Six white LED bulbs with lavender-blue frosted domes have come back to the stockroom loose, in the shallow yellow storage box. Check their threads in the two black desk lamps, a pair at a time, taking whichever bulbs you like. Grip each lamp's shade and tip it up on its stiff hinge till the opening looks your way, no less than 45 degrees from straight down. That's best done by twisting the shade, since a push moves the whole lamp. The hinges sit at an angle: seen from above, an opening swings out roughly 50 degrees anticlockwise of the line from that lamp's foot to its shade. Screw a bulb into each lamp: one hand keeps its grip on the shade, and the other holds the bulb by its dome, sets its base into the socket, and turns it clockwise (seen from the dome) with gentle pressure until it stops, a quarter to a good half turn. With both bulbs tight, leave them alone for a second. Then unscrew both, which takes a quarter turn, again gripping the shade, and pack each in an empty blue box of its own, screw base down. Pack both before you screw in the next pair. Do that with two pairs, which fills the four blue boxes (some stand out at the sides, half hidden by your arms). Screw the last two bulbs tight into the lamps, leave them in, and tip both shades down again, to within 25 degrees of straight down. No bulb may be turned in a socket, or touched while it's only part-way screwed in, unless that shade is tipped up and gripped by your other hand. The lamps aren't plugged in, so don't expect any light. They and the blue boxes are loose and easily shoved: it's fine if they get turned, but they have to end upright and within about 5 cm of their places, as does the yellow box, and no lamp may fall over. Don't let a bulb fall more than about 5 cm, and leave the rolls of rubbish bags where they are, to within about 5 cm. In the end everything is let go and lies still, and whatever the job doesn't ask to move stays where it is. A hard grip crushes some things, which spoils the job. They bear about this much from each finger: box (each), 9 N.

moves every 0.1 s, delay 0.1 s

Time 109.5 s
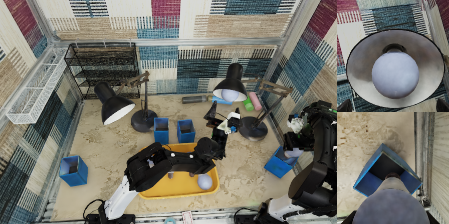C549 R633679349509599508599491495064 L560634374529453583595525481086

R497519498495497507490
R497520497495498506490
R497520496495498506490
R496520496495498506490
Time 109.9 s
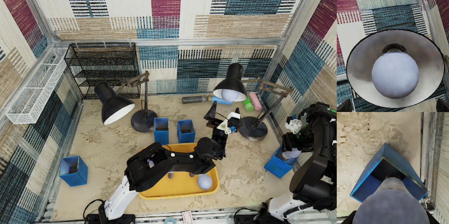C549 R633683350506600506600494496064 L560634374529453583595525481086

R496519497495498505490
R496518496495498505490
R496518496496498505490
R495518495496498505490
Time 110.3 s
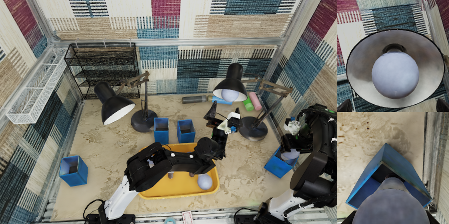C549 R634686350504600504600496496064 L560634374529453583595525481086

R495517495496498504490
R495513495496498504490
R496511495497498504490
R495509494497498503490
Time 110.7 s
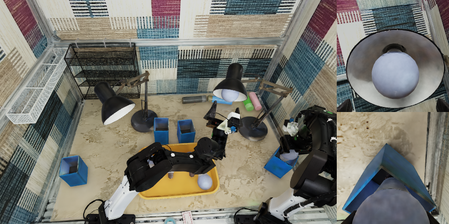C549 R634688350503600503600497496064 L560634374529453583595525481086

R495509494497498503490
R495509493496498504490
R495508493496498504490
R495507494497499503490
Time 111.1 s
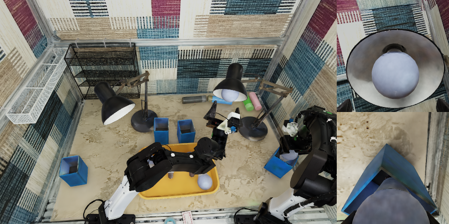C549 R634689350502600503600498497064 L560634374529453583595525481086

R496505495498499502490
R497503497
hold
hold
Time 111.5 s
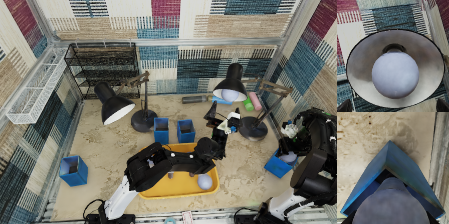C549 R633691349501600501600499498064 L560634374529453583595525481086

hold
R500499500500500500514
R500499500500500500507
hold
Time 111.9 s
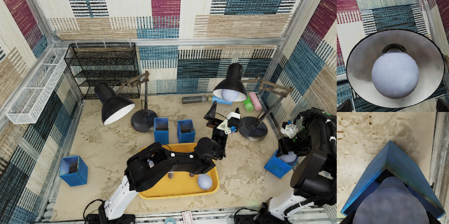C549 R633691349500600501600500498074 L560634374529453583595525481086

hold
R499486499502500498500
R498474498504500496500
R496460501509501493500
